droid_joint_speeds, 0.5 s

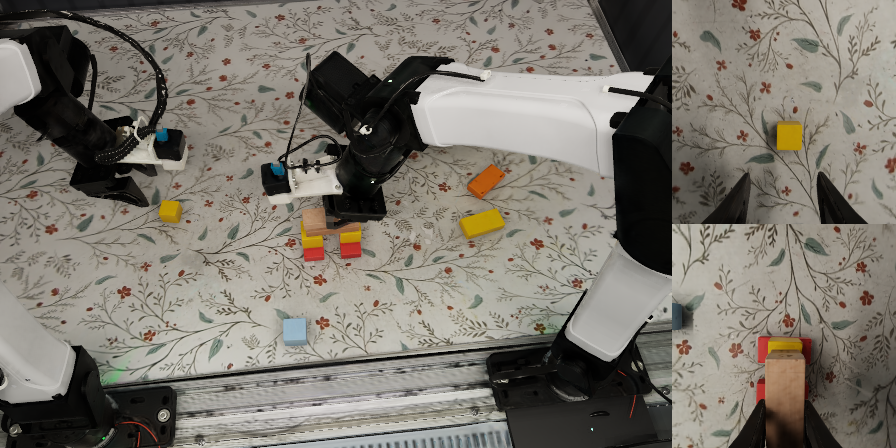R joints 45 99 70 -47 -13 -45, 228 -20 84, -2 33 -94, 100 3 0, 24. L joints -1 102 73 -64 20 100, 304 244 77, -7 -33 -94, -98 18 1, 49. Camera -114 11 708, 46 -5 -88, -10 -100 0

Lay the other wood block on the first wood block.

[0.01, -0.01, -0.01, 0.01, 0.00, 0.01, 0.79, 0.00, 0.00, 0.00, 0.00, 0.00, 0.00, 0.49]
